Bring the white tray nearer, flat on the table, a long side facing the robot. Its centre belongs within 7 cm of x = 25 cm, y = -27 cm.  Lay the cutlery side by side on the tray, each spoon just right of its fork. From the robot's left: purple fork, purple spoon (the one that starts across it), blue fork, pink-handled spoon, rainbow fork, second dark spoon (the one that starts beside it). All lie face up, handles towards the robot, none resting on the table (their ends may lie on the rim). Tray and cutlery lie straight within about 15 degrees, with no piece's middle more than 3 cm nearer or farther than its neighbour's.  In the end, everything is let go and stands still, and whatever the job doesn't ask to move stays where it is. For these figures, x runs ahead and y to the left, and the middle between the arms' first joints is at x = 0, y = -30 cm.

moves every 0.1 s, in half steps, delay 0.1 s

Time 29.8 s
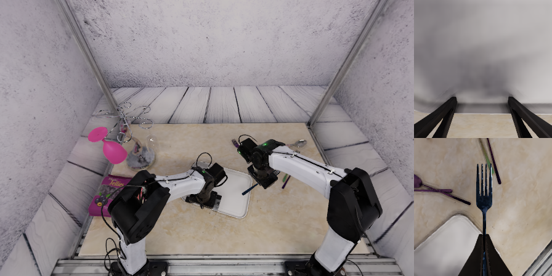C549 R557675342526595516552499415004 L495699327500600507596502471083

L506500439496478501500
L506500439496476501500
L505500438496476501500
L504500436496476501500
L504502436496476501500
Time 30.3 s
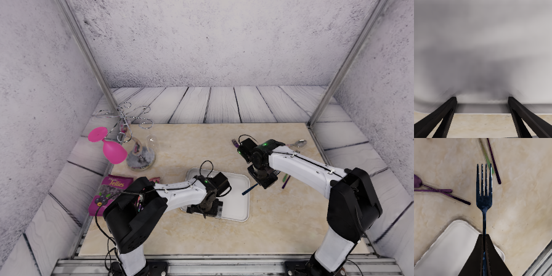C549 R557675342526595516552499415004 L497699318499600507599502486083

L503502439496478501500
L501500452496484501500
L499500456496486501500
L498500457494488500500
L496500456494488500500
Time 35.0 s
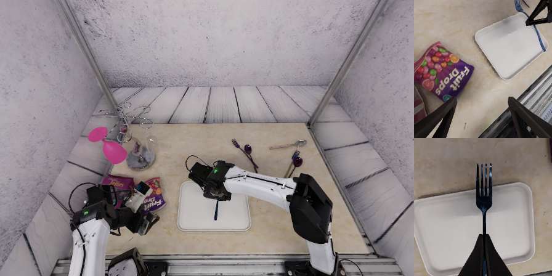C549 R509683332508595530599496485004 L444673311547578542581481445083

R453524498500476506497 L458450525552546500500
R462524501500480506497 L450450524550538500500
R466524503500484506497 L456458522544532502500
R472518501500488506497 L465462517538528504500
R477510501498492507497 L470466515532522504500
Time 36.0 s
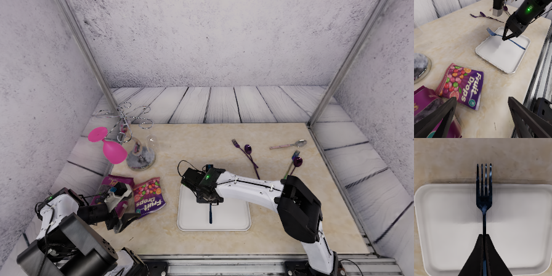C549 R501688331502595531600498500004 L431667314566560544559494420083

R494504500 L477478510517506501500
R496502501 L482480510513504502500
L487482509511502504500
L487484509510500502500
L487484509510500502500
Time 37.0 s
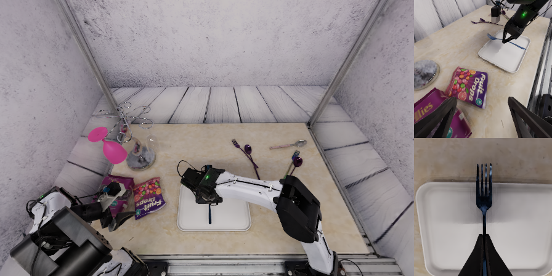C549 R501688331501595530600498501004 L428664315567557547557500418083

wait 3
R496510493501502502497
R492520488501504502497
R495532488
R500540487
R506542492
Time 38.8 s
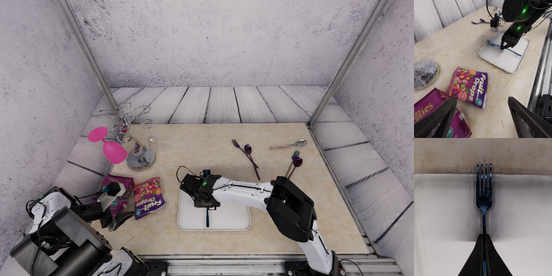C549 R498697331499595531600500501011 L428664315567557547558500418083

R510512494500504497518
R510512494
R510510494
R507506496
R504502499
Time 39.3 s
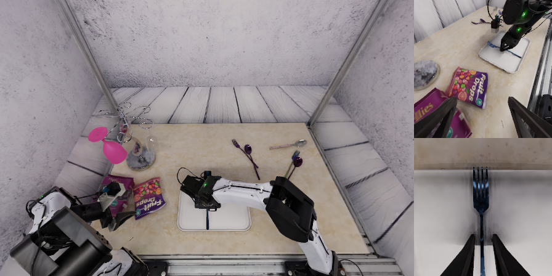C549 R500698329501595530600499500029 L428664315567557547558500418083

hold
hold
hold
hold
hold
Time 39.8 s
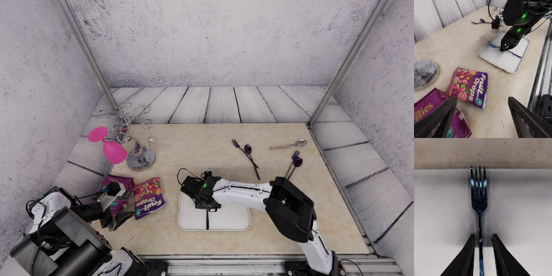C549 R500698330501595531600499499029 L428664315567557547558500418083

R500474500
R500450500
R497432503
R493416504
R493416504
R497422503
R523426515
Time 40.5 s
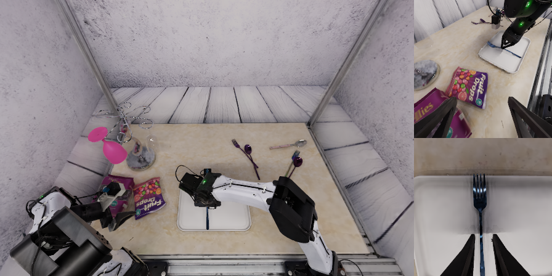C549 R500692330503595530600497499029 L428664315567557547558500418083

R547428528501496504500
R546436526501496504500
R561452535500494503500
R567468535500490503500
R575478536498488501500
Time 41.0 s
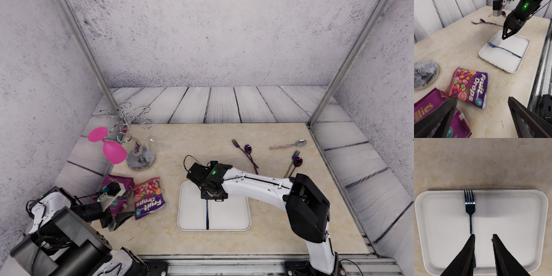C549 R510685335504595530600497499029 L428664315567557547558500418083

R575472544500488506500
R566466549503486510500
R562466547503484510500
R560468546503484510500
R559470547502484512500
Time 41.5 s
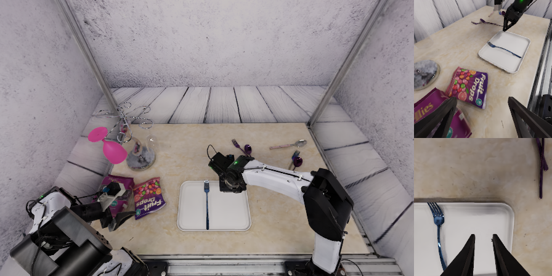C549 R527684343505596529600495501029 L428664315567557547558500418083

R562472545502482512500
R563472546503482510500
R563470546503482510500
R560470546505482509500
R560472546505482509500
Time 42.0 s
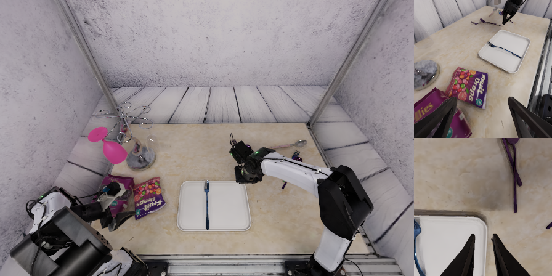C549 R542684351503596528600496504029 L428664315567557547558500418083

R556472541505482509500
R548472538505482509500
R537472534505484509500
R515474521505484509500
R510476521505486509500
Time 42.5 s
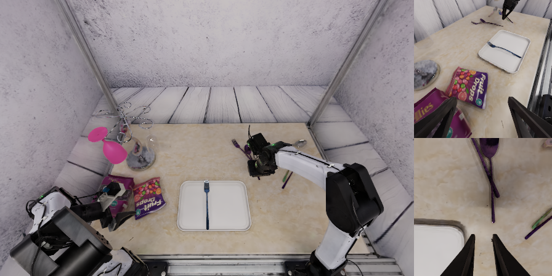C549 R556683358502596527600496508029 L428664315567557547558500418083

R508476522506488510500
R511478525506490510500
R511480525508492509500
R507480523508490509500
R503482521505490509500
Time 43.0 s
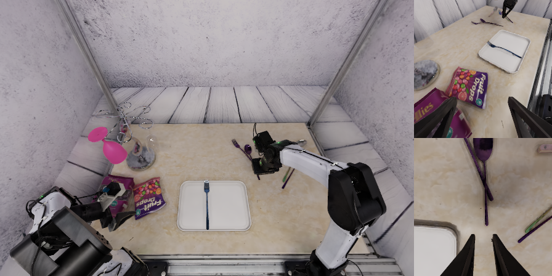C549 R560683360500596527599496511029 L428664315567557547558500418083

R505484522505492509500
R505486522505492509500
R501486520505494509500
R497486518505494509500
R492486515505494509500
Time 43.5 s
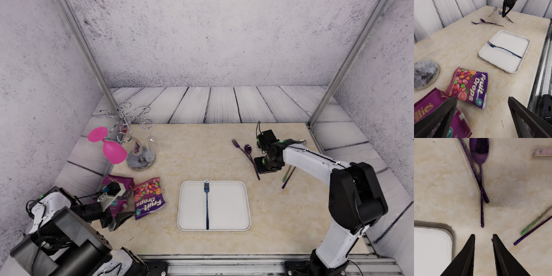C549 R562683361499596527599497512029 L428664315567557547558500418083

R492486515504494507500
R492486515504494507500
R492486515504496507500
R493486514505496506500
R493488511504498505500
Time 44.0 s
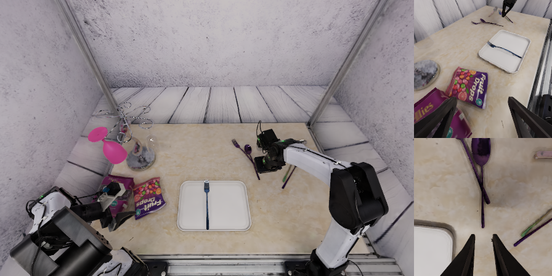C549 R562682362497596528599499514029 L428664315567557547558500418083

R495492507
R497494505
R500496503
hold
hold
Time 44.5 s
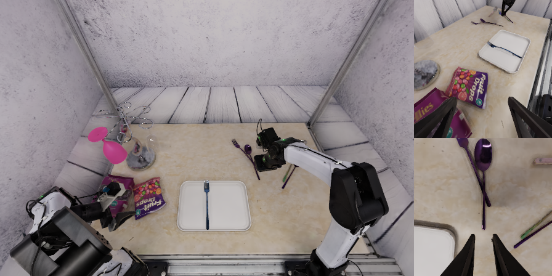C549 R561682363496596529599500515029 L428664315567557547558500418083

hold
R495526510
R490550519
R489550518
R487558516
R486552515
R485550513
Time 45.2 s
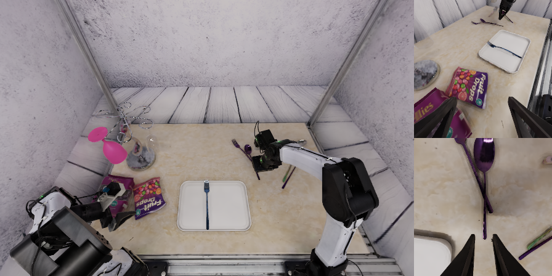C549 R560689367496595530599500515029 L428664315567557547558500418083

R488542508
R493536504
R493532501
R493528498
R495530494
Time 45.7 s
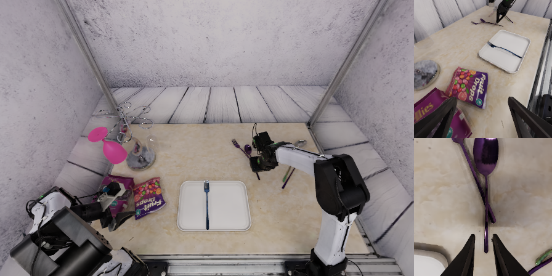C549 R559694370495595531599500515029 L428664315567557547558500418083

R496530493
R496532493
R496536493
R498538491
R498536491
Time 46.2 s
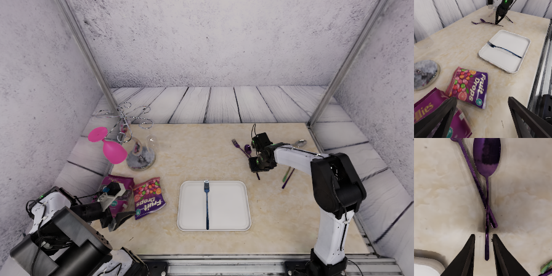C549 R559696371495595531599500515029 L428664315567557547558500418083

R497532490
R497528487
R498524486
R498522486
R500522484
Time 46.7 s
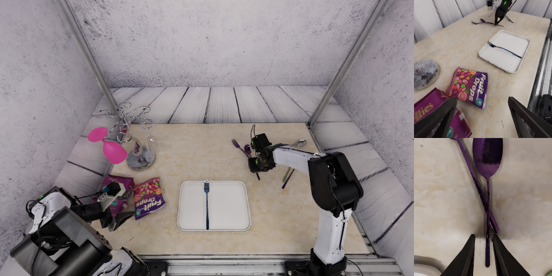C549 R558697372495595532599500515029 L428664315567557547558500418083

R499522483
R500522484
R500516487
R499508493
R498508491
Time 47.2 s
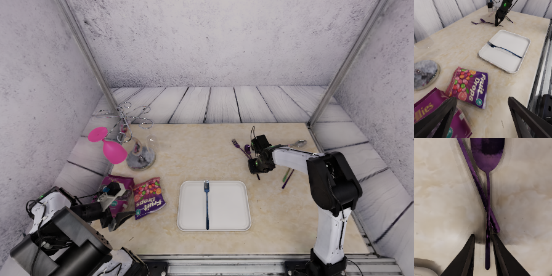C549 R559699371496595530599500514029 L428664315567557547558500418083

R498508491
R499508493497500500471
R501508492497500500471
R502506490496500498490
R505508490496498498495
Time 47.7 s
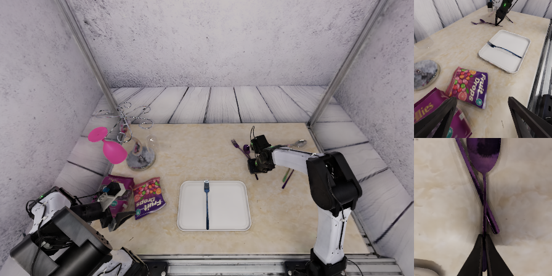C549 R558699371495595531599501514006 L428664315567557547558500418083

R505508490496500498495
R505508490496500498495
R505486490
R505468490
R505430490
R503392492
R502396499
R498408507507500502495
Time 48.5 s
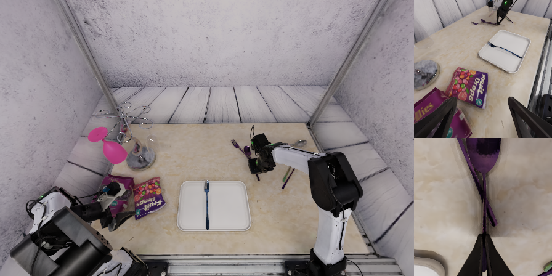C549 R559696369497597526599500514006 L428664315567557547558500418083

R498432510510500502495
R499448511510500502495
R497448515511500504495
R497448518513500502495
R497450521513500502495
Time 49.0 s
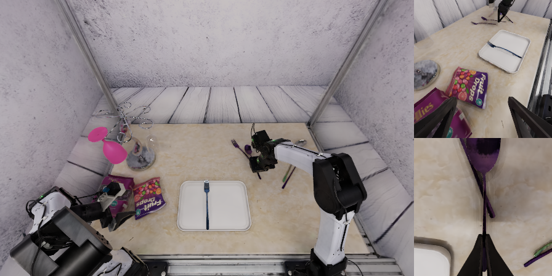C549 R559691368497597524599499514006 L428664315567557547558500418083

R497460518511500504495
R499480511506500500495
hold
R503506500
R503508500
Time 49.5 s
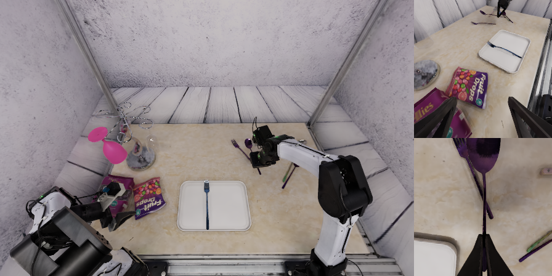C549 R558685370495595530599500514006 L428664315567557547558500418083

R503508500
R503506500
R503506500
R503506500
R501506502
R500506500
R500506500
R502508499
R502508499
R500506500
R499506498
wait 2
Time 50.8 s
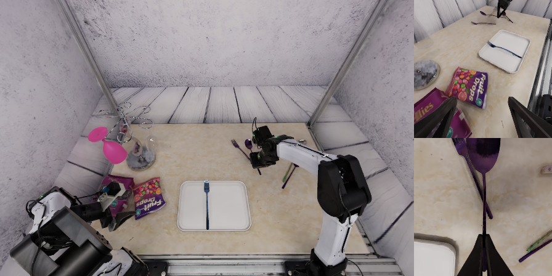C549 R558686370496596529599500514006 L428664315567557547558500418083

hold
R477498483
R453498464501502502495
R440496454
R433494444501506502495
R438482445503510503495
R438474445505512503495
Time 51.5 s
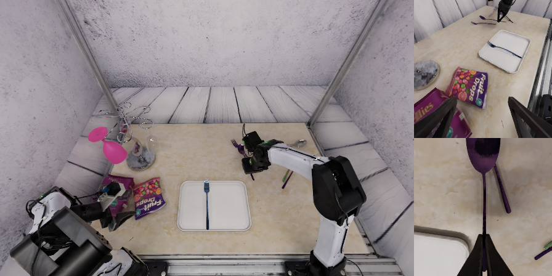C549 R546688362497596527599499516006 L428664315567557547558500418083

R455472457505512503495
R457476453504512502495
R456480448503514500495
R448482439502514499495
R457480447502510499495
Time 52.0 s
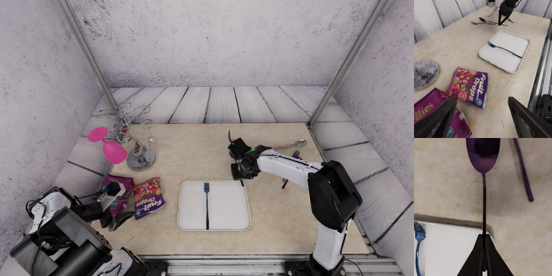C549 R533687354497596529599499513006 L428664315567557547558500418083

R457478450501512502495
R455476454504514502495
R446474452504514502495
R452474459504510502495
R451478458504512502495
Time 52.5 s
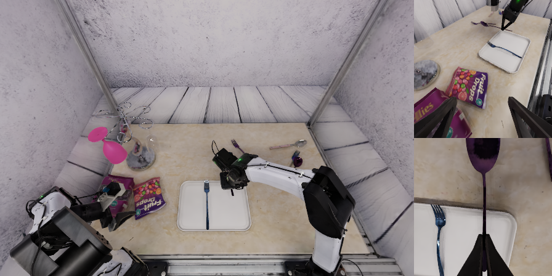C549 R521685343497596529599500511006 L428664315567557547558500418083

R454486458502514499495
R448490452502514496495
R458496460499510496495
R460500453499512496495
R460500453500512494495
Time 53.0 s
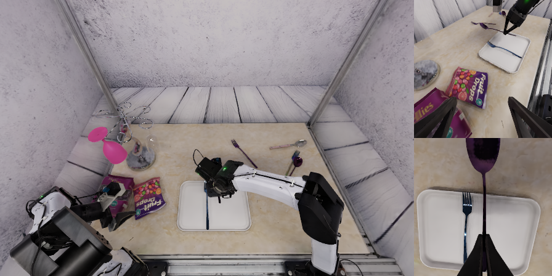C549 R509683335496595530600501509006 L428664315567557547558500418083

R450498451500514494495
R461498457500510494495
R462498456500512494495
R464498455500512494495
R454498452502514493495
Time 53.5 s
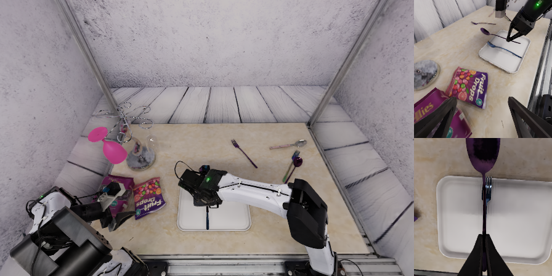C549 R496682326497595530600502505006 L428664315567557547558500418083

R465500459501510492495
R475524461501510492495
R488542471501510492495
R495548478501510492495
R499544490502508493495
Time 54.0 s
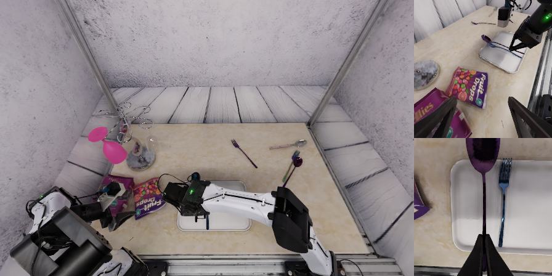C549 R487685318498595530600501502006 L428664315567557547558500418083

R500538497505506496495
R503532503504504499495
R507536502503504497495
R511540501503502495495
R514538501502502493495
